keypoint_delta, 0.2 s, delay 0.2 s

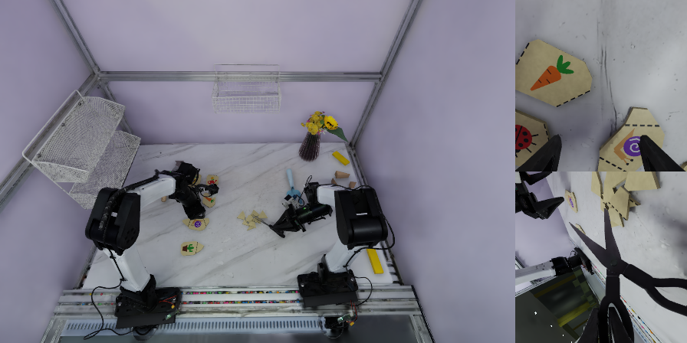R 77 814 380, -86 46 -22, 49 86 -16, 8. L -238 865 480, 20 98 8, 47 -2 -88, 72. Camera 904, 0 79 62, 100 0 0

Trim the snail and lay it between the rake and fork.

R500500500504507499496493501 L485494481489495467559494497
